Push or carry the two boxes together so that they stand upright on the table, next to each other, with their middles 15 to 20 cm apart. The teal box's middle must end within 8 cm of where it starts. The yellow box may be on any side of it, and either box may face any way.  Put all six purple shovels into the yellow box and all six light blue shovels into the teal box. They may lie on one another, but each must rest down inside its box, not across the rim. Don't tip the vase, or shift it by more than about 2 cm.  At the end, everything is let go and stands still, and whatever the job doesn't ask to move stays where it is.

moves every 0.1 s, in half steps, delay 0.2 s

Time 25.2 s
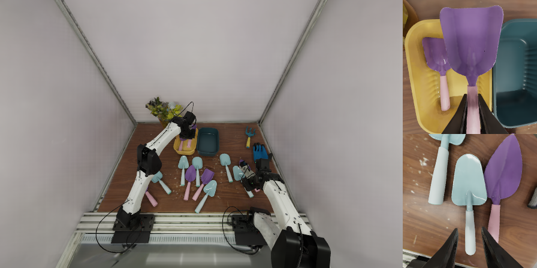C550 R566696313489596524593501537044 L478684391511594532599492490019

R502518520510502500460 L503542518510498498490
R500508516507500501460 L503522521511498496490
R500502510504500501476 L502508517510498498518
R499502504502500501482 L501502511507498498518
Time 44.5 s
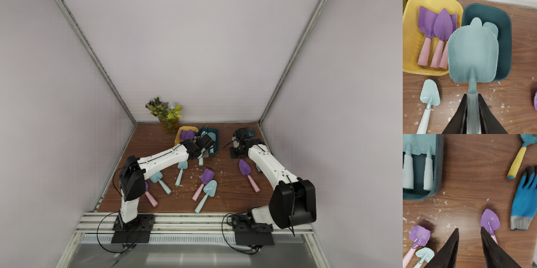C550 R555674348498594535600500507041 L499675360507584554599489504019

R590518382512462505500 L570476641515524476490
R560554402507460504505 L555476606511522481490
R531584425506458505505 L543482580510518485490
R496590461505458507500 L525492539504516493490
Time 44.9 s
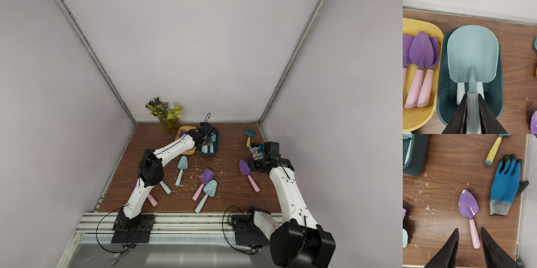C550 R573673333496591542599499511041 L507677381516581556598482497019

R486574489511466506500 L516498516501512496490
R485534511516474503500 L509496508500510497490
R489516514514482501500 L510492510501508496490
R493506512512490505500 L510490510502508494490
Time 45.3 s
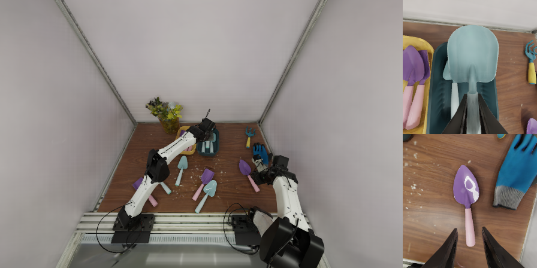C550 R579686322489591539597501525045 L511677390523579558597478492019

R491506505509492505500 L511490512502508494490
R489508501505494507500 L510492513502506494490
R487510500505494507500 L508492512502506494490
R487510500504496508500 L510492513502506494490
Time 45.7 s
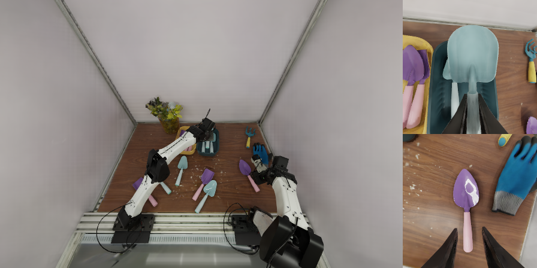C550 R579686324489590542596499528045 L511677389523579557597478492019

R487510500504496508500 L510492513502506494490
R488510498502496507500 L510492513504506495490
R488510498502496507500 L510492513504506495490
R488508498503496505500 L508492515504506495490
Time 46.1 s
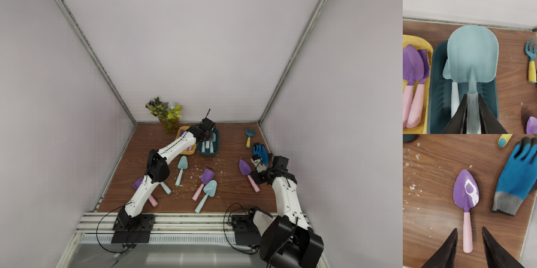C550 R579686324489590542596499529045 L511677389523579557597478492019

R488508498505496507500 L508492515505506494490
R488508498505496507500 L510492513505506494490
R488508498503496505500 L510492513504506493490
R487508497503496505500 L508490515504506493490
R487508497503496505500 L510486516505506494490
R490508497503496505500 L510486516505506494490
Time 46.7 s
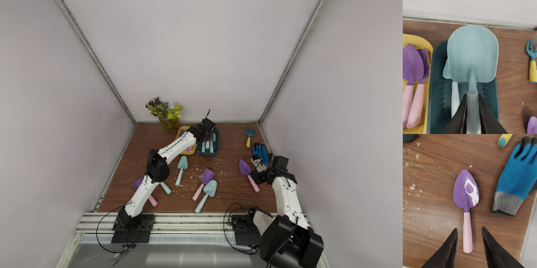C550 R579686324488590542596499529045 L511677389523579556597478491019

R490508497503496505500 L510486516505506494490
R490508497503496505500 L510486516505506494490
R488508498503496505500 L508486515505506494490
R488508498503496505500 L507488514504504493490
R488508498505496507500 L505494512502502494490
R490508497503496505500 L507494511504502495490
